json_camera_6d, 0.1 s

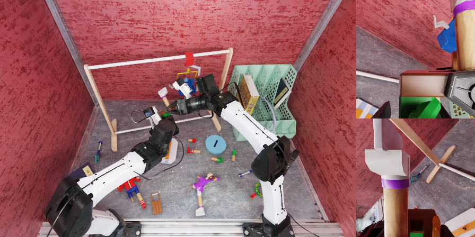R -32 -38 787, -91 19 37, 36 -13 93, 47. L -48 8 800, 8 -54 84, 83 -43 -36, 46. Camera 890, 2 -63 -77
{"right": {"position": [-0.032, -0.038, 0.787], "rotation": [-0.222, -0.974, -0.048, 0.356, -0.127, 0.926], "gripper": 0.047}, "left": {"position": [-0.048, 0.008, 0.800], "rotation": [-0.553, -0.721, -0.417, 0.829, -0.430, -0.357], "gripper": 0.046}}

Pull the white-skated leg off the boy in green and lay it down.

{"right": {"position": [-0.032, -0.038, 0.787], "rotation": [-0.223, -0.974, -0.048, 0.354, -0.127, 0.926], "gripper": 0.002}, "left": {"position": [-0.046, 0.001, 0.798], "rotation": [-0.552, -0.716, -0.426, 0.829, -0.419, -0.371], "gripper": 0.047}}
